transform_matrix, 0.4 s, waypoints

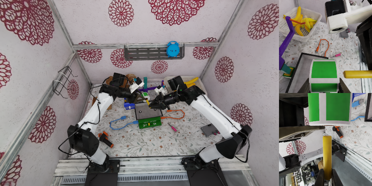R 245 -4 323, -4 85 -52, -2 -52 -86, 11. L 327 49 312, 14 -86 -50, -95 -25 17, 40. Camera -121 67 881, 64 -1 -77, -3 -100 -2
right matrix: 0.999 -0.015 -0.044 0.245 0.030 -0.518 0.855 -0.004 -0.036 -0.855 -0.517 0.323; gripper: 0.011
left matrix: 0.269 -0.953 0.140 0.327 -0.452 -0.254 -0.855 0.049 0.850 0.166 -0.499 0.312; gripper: 0.040

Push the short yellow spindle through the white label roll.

right matrix: 0.999 -0.023 -0.038 0.251 0.020 -0.535 0.844 -0.004 -0.040 -0.844 -0.534 0.319; gripper: 0.000
left matrix: 0.268 -0.953 0.141 0.327 -0.452 -0.254 -0.855 0.049 0.851 0.166 -0.499 0.312; gripper: 0.000
